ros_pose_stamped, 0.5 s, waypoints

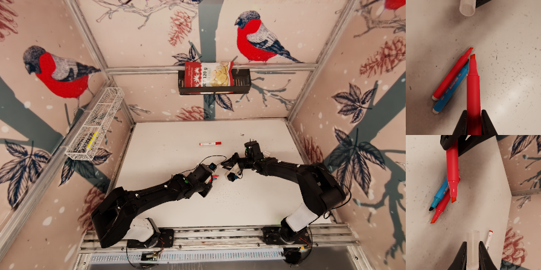R 315 -46 102, 22 83 -52, 45 38 80, 14. L 220 49 83, 39 -37 -85, -69 -73 0, 14. Camera -116 63 881, 64 0 -77, -2 -100 -1
right_pose: {position: {x: 0.3151, y: -0.0460, z: 0.1019}, orientation: {x: -0.260, y: -0.832, z: -0.490, w: 0.023}}
right_gripper: {position: 0.0140}
left_pose: {position: {x: 0.2201, y: 0.0486, z: 0.0831}, orientation: {x: 0.893, y: -0.355, z: 0.259, w: 0.102}}
left_gripper: {position: 0.0141}

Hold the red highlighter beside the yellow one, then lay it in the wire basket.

right_pose: {position: {x: 0.3051, y: -0.0371, z: 0.0909}, orientation: {x: -0.238, y: -0.836, z: -0.494, w: 0.039}}
right_gripper: {position: 0.0000}
left_pose: {position: {x: 0.2259, y: 0.0442, z: 0.0953}, orientation: {x: 0.889, y: -0.345, z: 0.283, w: 0.108}}
left_gripper: {position: 0.0000}
